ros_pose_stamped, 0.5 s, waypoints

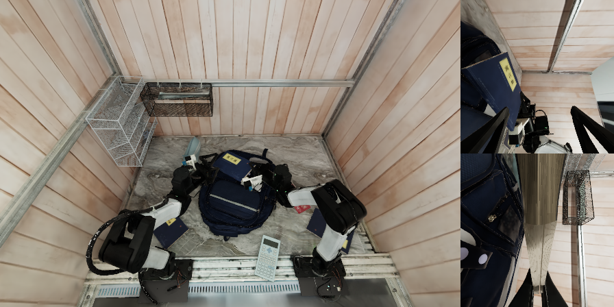R 416 -59 141, 76 63 -16, 12 10 99, 9. L 374 110 219, 73 -68 -3, 3 -1 100, 93. Camera -117 52 888, 63 -1 -78, -2 -100 0
right_pose: {position: {x: 0.4157, y: -0.0590, z: 0.1415}, orientation: {x: 0.325, y: 0.687, z: 0.587, w: 0.279}}
right_gripper: {position: 0.0089}
left_pose: {position: {x: 0.3742, y: 0.1095, z: 0.2192}, orientation: {x: 0.656, y: 0.291, z: 0.274, w: 0.639}}
left_gripper: {position: 0.0934}

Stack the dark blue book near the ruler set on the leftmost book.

right_pose: {position: {x: 0.4348, y: -0.0651, z: 0.1765}, orientation: {x: 0.334, y: 0.638, z: 0.617, w: 0.318}}
right_gripper: {position: 0.0000}
left_pose: {position: {x: 0.3739, y: 0.1060, z: 0.2251}, orientation: {x: 0.655, y: 0.281, z: 0.273, w: 0.646}}
